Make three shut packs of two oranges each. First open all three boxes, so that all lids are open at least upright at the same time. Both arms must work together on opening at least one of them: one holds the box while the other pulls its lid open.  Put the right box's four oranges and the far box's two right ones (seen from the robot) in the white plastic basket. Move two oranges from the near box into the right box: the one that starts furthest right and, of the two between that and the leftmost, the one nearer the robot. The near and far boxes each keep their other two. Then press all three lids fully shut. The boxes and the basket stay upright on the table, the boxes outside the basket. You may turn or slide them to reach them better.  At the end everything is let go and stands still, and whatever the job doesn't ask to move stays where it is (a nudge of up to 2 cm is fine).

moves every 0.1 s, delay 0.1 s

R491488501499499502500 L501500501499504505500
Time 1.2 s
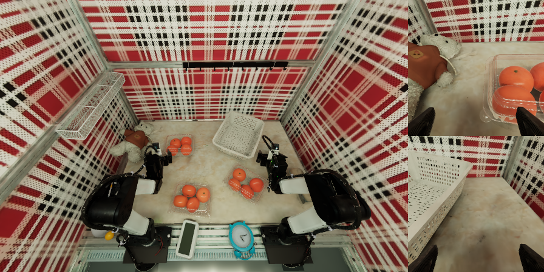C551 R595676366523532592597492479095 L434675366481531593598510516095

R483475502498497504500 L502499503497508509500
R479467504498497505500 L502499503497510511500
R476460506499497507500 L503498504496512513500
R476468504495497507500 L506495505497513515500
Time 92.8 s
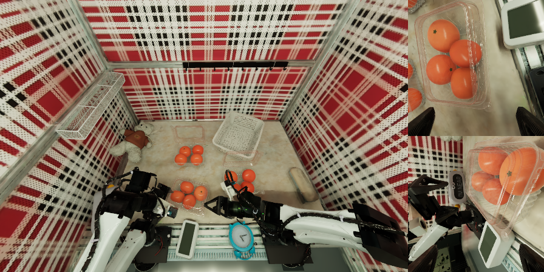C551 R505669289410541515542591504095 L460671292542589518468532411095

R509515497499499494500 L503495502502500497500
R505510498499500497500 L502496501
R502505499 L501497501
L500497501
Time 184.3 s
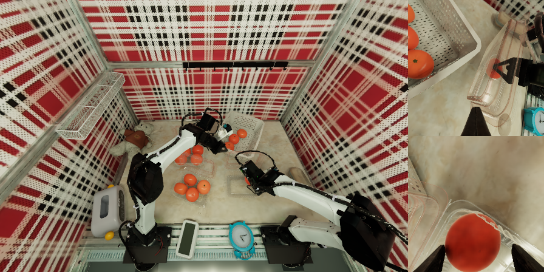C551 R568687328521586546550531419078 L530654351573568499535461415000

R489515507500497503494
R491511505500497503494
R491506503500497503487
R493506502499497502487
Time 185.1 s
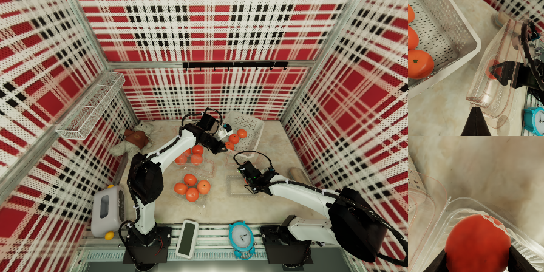C551 R566691330519586547551533420063 L530654351573568499535461415000

R502480493499499501494
R506464488499499501504
R509443484
R511430482
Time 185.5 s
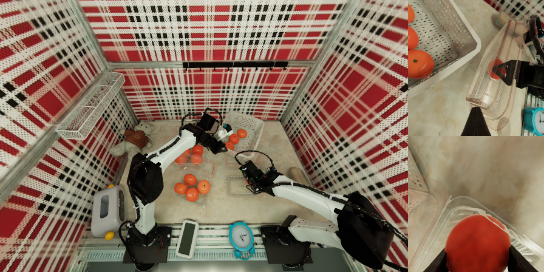C551 R567685328517587547551533421063 L530654351573568499535461415000

R511451483
R511476484496500496500
R510498486494500495500
R506500491496500496500
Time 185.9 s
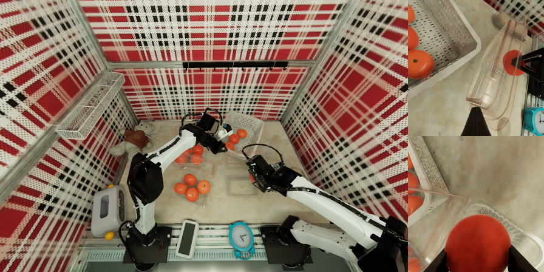C551 R568670325515586549550536421063 L530654351573568499535461415000

R503498496
R501497498
R500496500
R500496501
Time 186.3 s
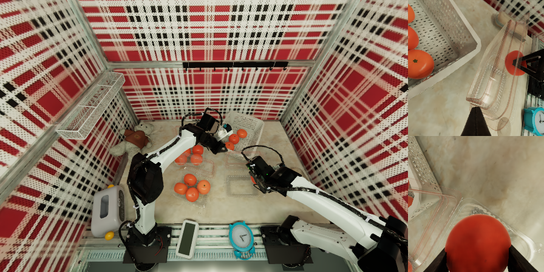C551 R569671323517587546552532421063 L530654351573568499535461415000

R499496502
R500497502
R500498502
R501498502
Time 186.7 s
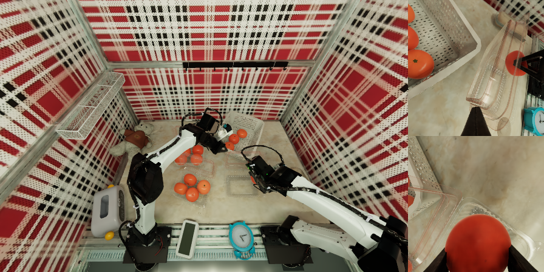C551 R569671323517587546552532421063 L530654351573568499535461415000

R501499501
hold
hold
hold
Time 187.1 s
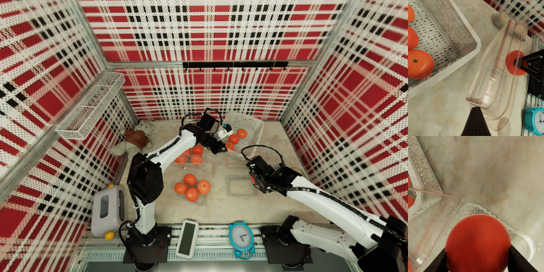C551 R569670324517587547552532421063 L530654351573568499535461415000

hold
R499479489504500501500
R499459478507500502500
R499439473510499503500
R505433472510500502500
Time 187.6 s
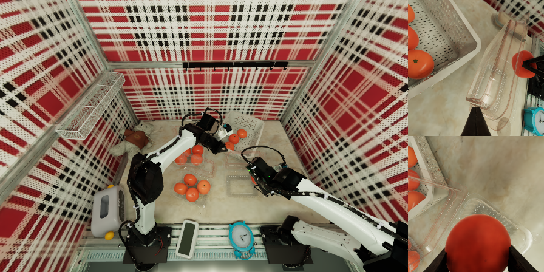C551 R567662321513584552553538424063 L530654351573568499535461415000

R511436479508499498500
R513440485506497496500
R514441501505495495500
R512441513505493494500
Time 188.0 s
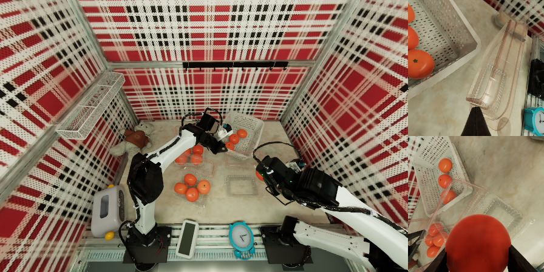C551 R566635316505576564552553433063 L530654351573568499535461415000

R509448529503490492500
R505455540501486491500
R498473544498484491500
R491483544496482494500
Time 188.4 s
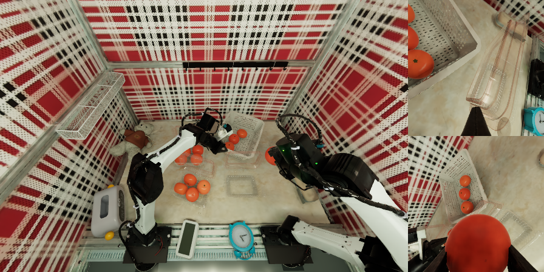C551 R571618326508572569555555437063 L530654351573568499535461415000

R486489543496482496500
R487489530499484499500
R488492532499485500500
R489496536498486499500
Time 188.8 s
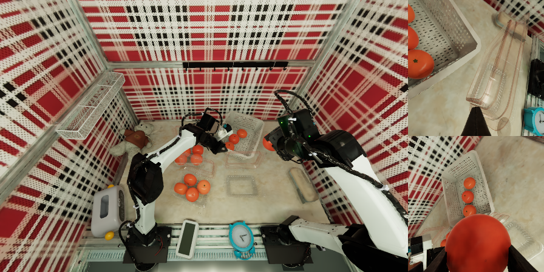C551 R570614338506574566564548440063 L530654351573568499535461415000

R490496546497487499500
R488499537498489500500
R488505536496488500500
R489508536496488500500
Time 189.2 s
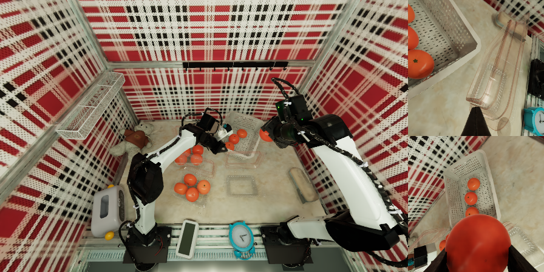C551 R569614350503577564569544443063 L530654351573568499535461415000

R491510543494488500500
R492512532495490500500
R491518529493490499500
R491522527492489499500
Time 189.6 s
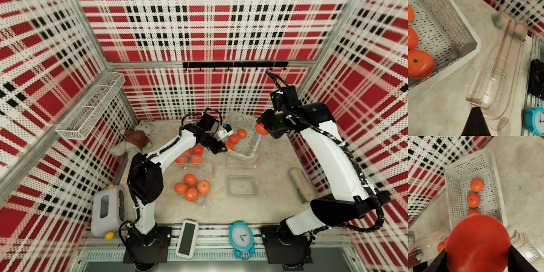C551 R568618362501581558574539445063 L530654351573568499535461415000

R491525535491489499500
R493524527492491500500
R492530522491491500500
R492532518490491500500
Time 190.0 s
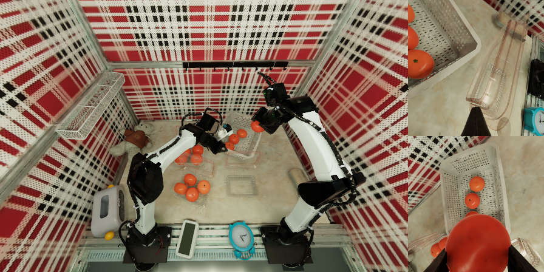C551 R567624371500585553577533446063 L530654351573568499535461415000

R492535522490491500500
R493530519492492500500
R493536514490492500500
R492537511490492501500
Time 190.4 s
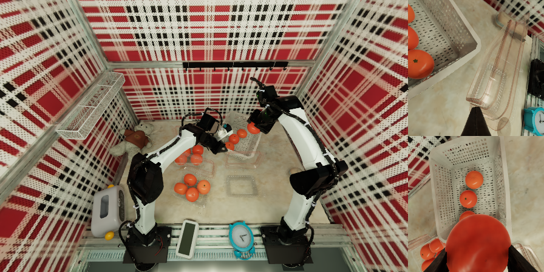C551 R566634376500589545581526447063 L530654351573568499535461415000

R492542512490492501500
R493535510492493501500
R493539507491494501500
R493544505491494501500
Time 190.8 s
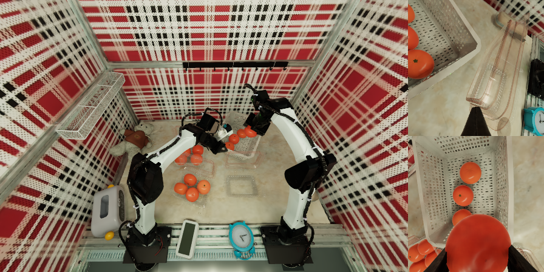C551 R564643378500593537584520449063 L530654351573568499535461415000

R491553504489493501500
R492546504491494502500
R491545503492495502500
R490545500493496503500
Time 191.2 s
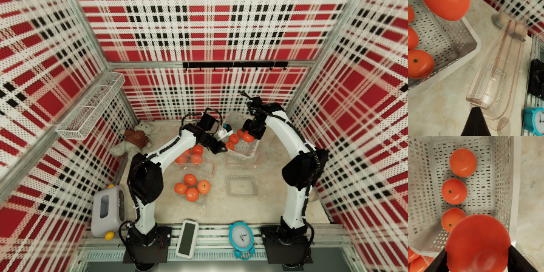C551 R564655379501596528585514450062 L530654351573568499535461415000

R489550498493496503500
R490543498494496503500
R489541500496496503500
R488538501497497503500
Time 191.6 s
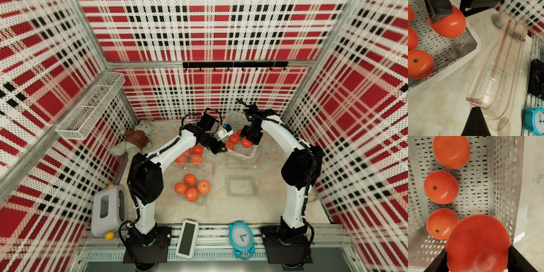C551 R564666377502598522586510449062 L530654351573568499535461415000

R488539500496497503500
R489536499496497503500
R490532499497498503500
R491529498497498503500
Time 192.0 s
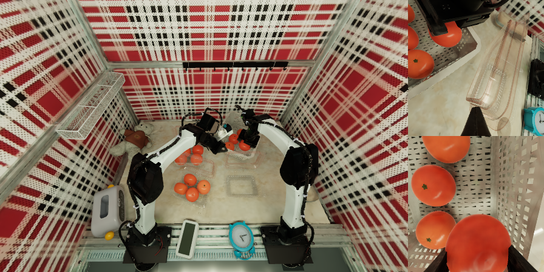C551 R562675377502598520586509450062 L530654351573568499535461415000

R491525499498498504500
R492524500498498504500
R492524499497498503500
R492523498497498503500
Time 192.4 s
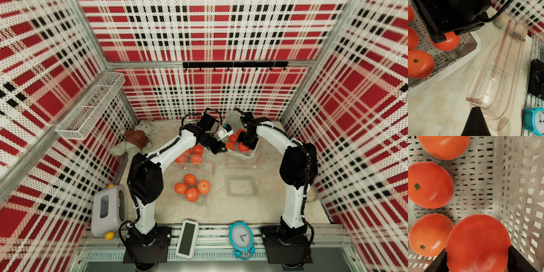C551 R562678377502598521586509451062 L530654351573568499535461415000

R493522497496498503500
R493521496496498503521
R493520496496498503521
R494518496496498503514
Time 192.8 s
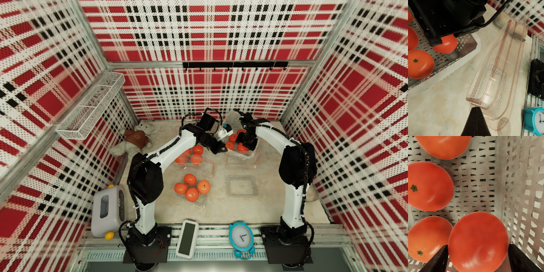C551 R561681378502598521586509451076 L530654351573568499535461415000

R494518495496498503500
R494517495496498503500
R494517494496499503500
R494516494496499503500
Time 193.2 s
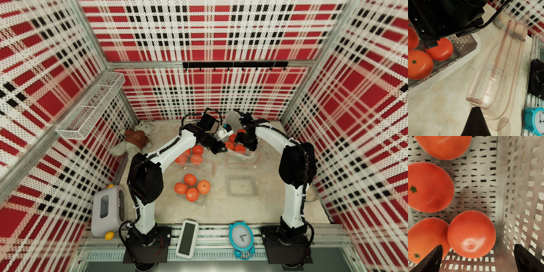C551 R561681378502598522586510451083 L530654351573568499535461415000

R494515494496498503500
R495513495496499502500
R496508497498499502500
R497503499
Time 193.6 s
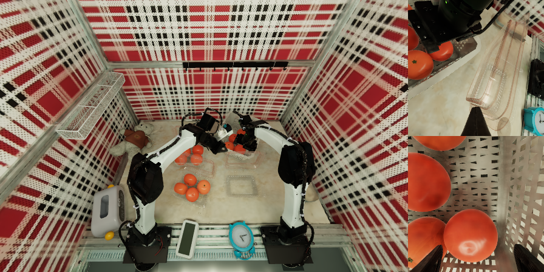C551 R560685377500598519587510451083 L530654351573568499535461415000

hold
R500498501
hold
hold
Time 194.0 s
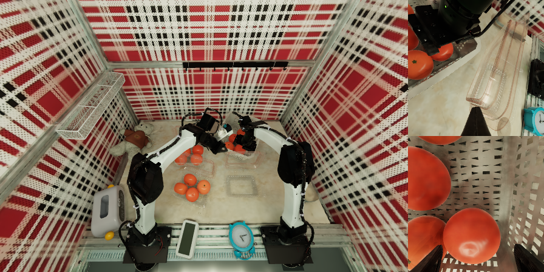C551 R560686377498598518587510451083 L530654351573568499535461415000

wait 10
L504500508
L507500516
L517501519
L523505516
L519506504
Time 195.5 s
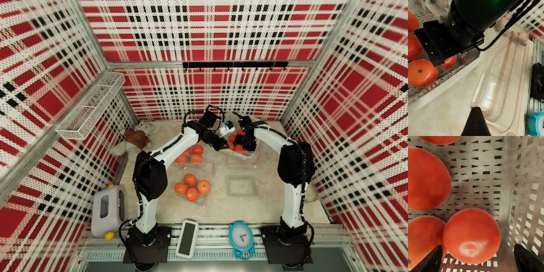C551 R560686377498598518587510451083 L534653357574567501535463414000

L515504493498500502500
L509501483498499502500
L504498480
L499496478
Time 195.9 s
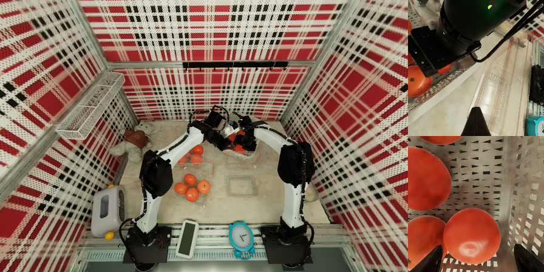C551 R560686377498598518587510451083 L538656353573568497534460415000

L497488478
L499481487504498499500
L500481494505498498500
R501484499 L499482507504498498500
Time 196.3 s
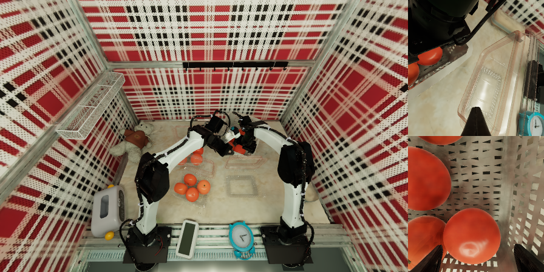C551 R560686377499598518587510451083 L538655347572569496534460415000

R501469498 L497481515503498499500
R502455498 L496478521502498499500
R496448496503497500500 L484483522499497498500
R491448490504495499500 L469496519494496497500
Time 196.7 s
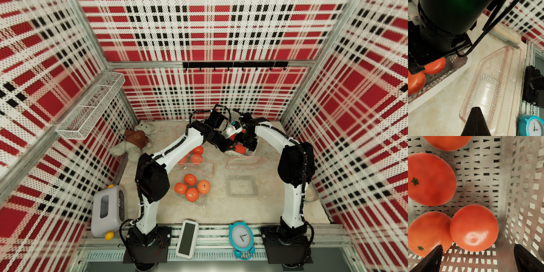C551 R559676378498598520587511452083 L538646352575566501534462414000

R487451485503493498500 L459504514490495497500
R487463486502494499500 L467503508491497497500
R486465485503494499500 L469491504493498495500
R487465483503494499500 L470480502494499493500
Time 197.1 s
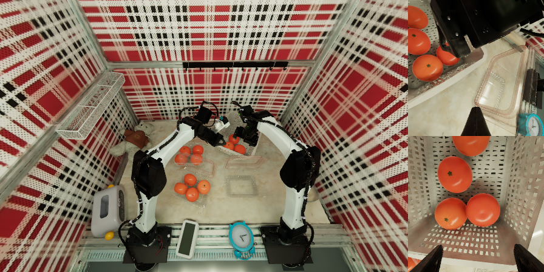C551 R556665375498597523590512457083 L527649359576565500540454420000

R484459482505493499500 L466476502493498493500
R485463486505494499500 L470477501495499494500
R485463483505494499500 L468475502495498494500
R485465481505494499500 L468472501495498493500
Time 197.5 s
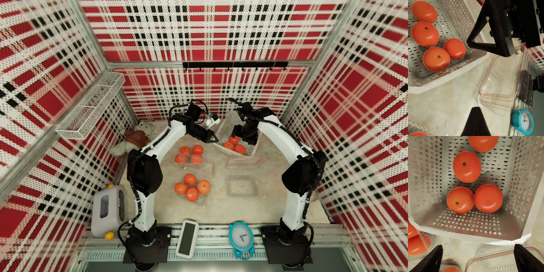C551 R551655370497596527592513464083 L517647362579562499541446426000

R483464477505493499500 L464471501494497493500
R486469481505494499500 L469475500495498494500
R485469479506494499500 L468482496493497495500
R484470476506494499500 L467489492492497495500
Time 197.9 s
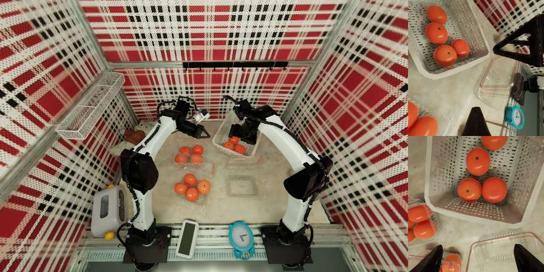C551 R545645364496595531595513471083 L506642366582558500542440432000

R480469472506493499500 L462494491490496495500
R484474477505494500500 L468495491491497495500
R484476476505495501500 L470501487492496496500
R484479474505496500500 L473508482492497496500
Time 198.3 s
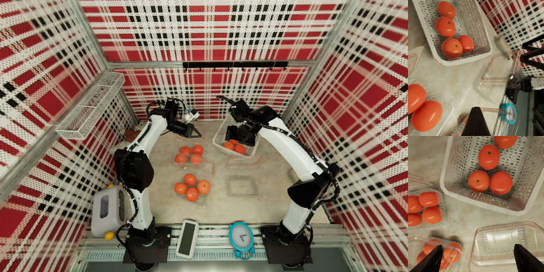C551 R539638356494593535597514481083 L495643367584555500544433440000

R479479469506495500500 L471515479491496496500
R482484474505496501500 L478507484495497496500
R484489473504497501500 L481505485497498496500
R484494472504498500500 L485503484500499496500
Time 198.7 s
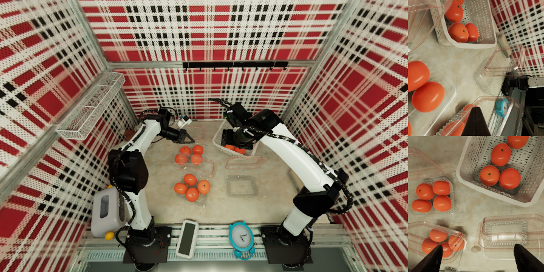C551 R532631346490591541598515492083 L485651362585553498546426451000

R479496468504497500500 L486506480499499497500
R480496473503497501500 L488503483500499497500
R481499475504499502500 L491496484502499497500
R481503475504499503500 L494491483503500497500
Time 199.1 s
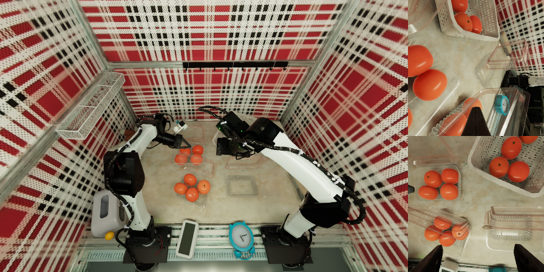C551 R525630336488590542599514499083 L482655358585553498546424455000

R477505470505498503500 L495489480503501498500
R478502477505499504500 L496488483503501498500
R477505481505500505500 L497491488
R476510482505501505500 L498493491
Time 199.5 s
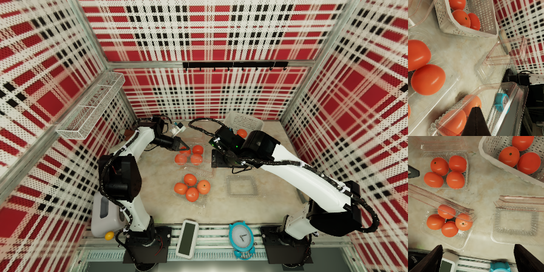C551 R519632326485589543599514506083 L480654354585552499546425452000

R472515477505500505500 L499494492
R475511481504500506500 L499494493
R475513485505500507500 L499494493
R475516488505501507500 L499494493
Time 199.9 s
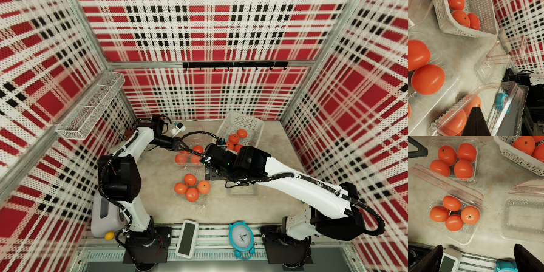C551 R512638317482588544598514511083 L480654354585552499546425452000

R472521485505500507500 L499495494
R474517488504500507500 L500495495
R474520492503502508500 L500497497
R473524495503503508500
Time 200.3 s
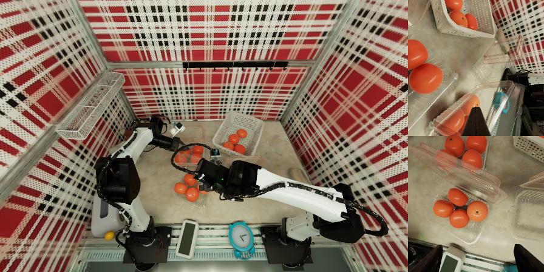C551 R506645311478586546598517515083 L480652353586551500544425451000

R470531493502503508500
R474526495502502506500
R473531498501503506500
R472536501500505505500
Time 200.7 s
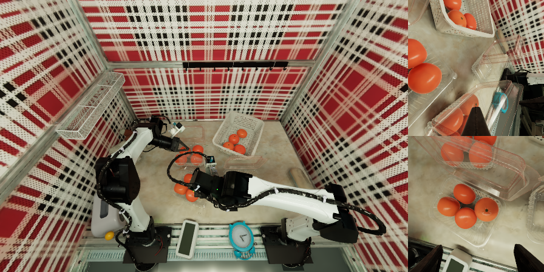C551 R501652308475585546597520515083 L480652352586551499544424452000

R472542501499505505500
R475537501499505504500
R478532502499504504500
R480526503500504505500
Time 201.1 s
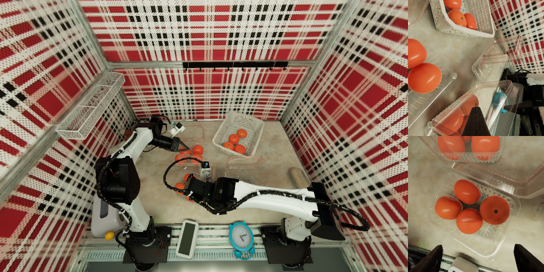C551 R495663308475585546597522513083 L480652352586551499544424452000

R482526503499503504500
R485526502499503503500
R487523502499503502500
R489521502499503502500
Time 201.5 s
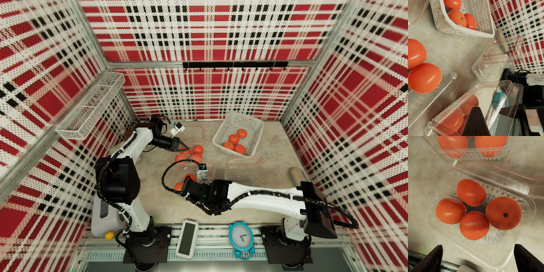C551 R491669309473584547596525511083 L480652352586551499544424452000

R490519501499503502500
R491520501498502501500
R492520501
R493520501
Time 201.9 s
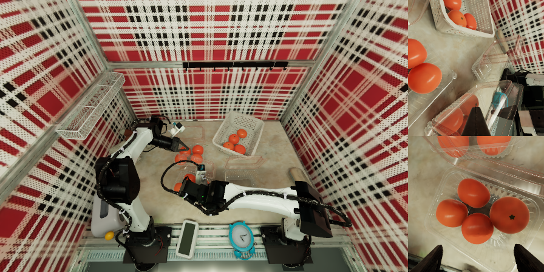C551 R489671310472584547596526510083 L480652352586551499544424452000

R494518500
R496516500
R497514500
R497514499
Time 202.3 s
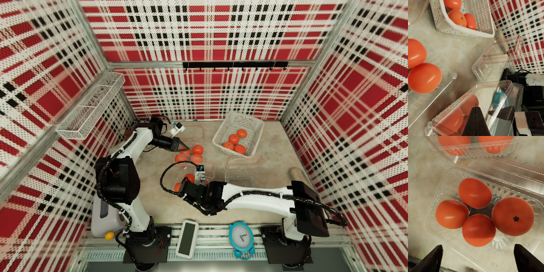C551 R488672310472584547596526510083 L480652352586551499544424452000

R497514499
R498514499
R499512499
R499507499
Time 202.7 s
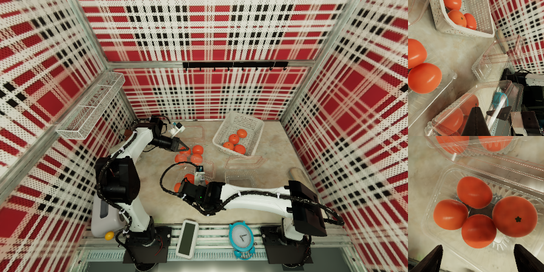C551 R488675310473584546596526509083 L480652352586551499544424452000

R498501500
hold
hold
hold
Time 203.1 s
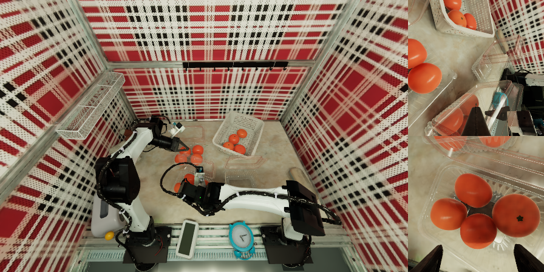C551 R488676310473585546596526509083 L480652352586551499544424452000

hold
R498504500497508498500
R497508501494515496500
R496511501492520494500
R501511500491523492500
R504517499493519492500
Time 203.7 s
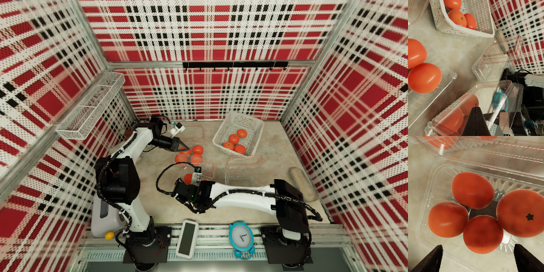C551 R484679310481588544597524495083 L480652352586551499544424452000

R506524499494515493500
R508527498497509494500
R505525499498505496500
R502519500
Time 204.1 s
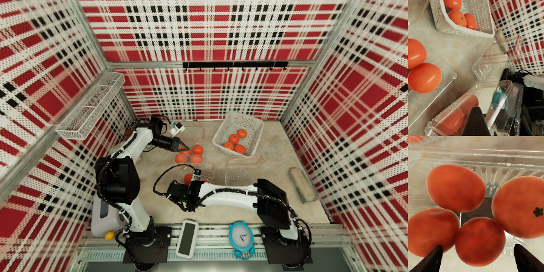C551 R484688310492591540596517479083 L480652352586551499544424452000

R500518500
R501521500
R501524500
R503520499500500497494
